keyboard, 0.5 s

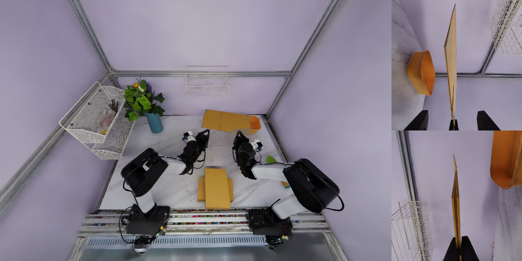R 266 608 476, 15 3 99, 0 100 -4, 2. L 73 605 466, 50 2 87, 1 -100 2, 49. Camera 798, 1 78 63, 100 -1 0

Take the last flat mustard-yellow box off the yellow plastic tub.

R> a5 r1 s2 x2 L> d1 w1
